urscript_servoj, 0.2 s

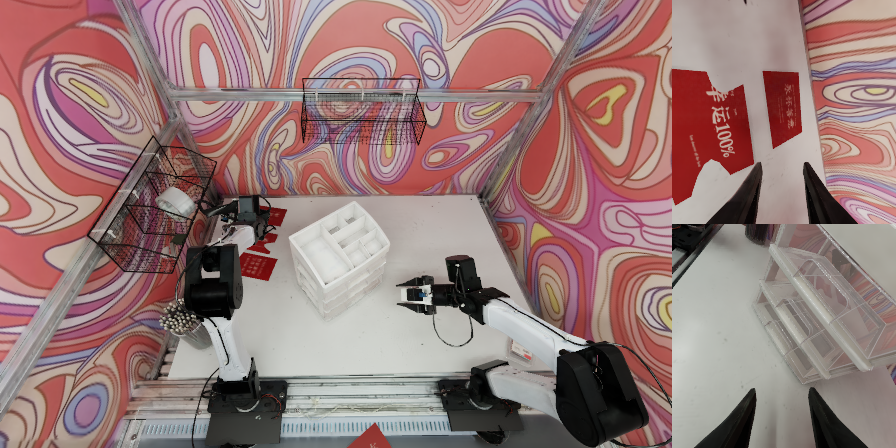R joints 15 68 30 -12 -47 -71, 233 -116 119, 25 82 -51, 91 -1 42, 49. L joints 2 113 76 -6 -3 -74, 533 340 98, 73 9 -68, 68 -23 70, 37. Camera -123 75 879, 63 -1 -77, -1 -100 0
servoj([0.2559, 1.1853, 0.5207, -0.2075, -0.8149, -1.2345]) # right
rq_move(120) # right
servoj([0.0305, 1.9808, 1.3299, -0.0978, -0.0548, -1.2967]) # left
rq_move(154) # left

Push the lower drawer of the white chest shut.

rq_move(119) # right
servoj([0.0313, 1.9037, 1.2910, -0.1517, -0.0493, -1.2776]) # left
rq_move(120) # left
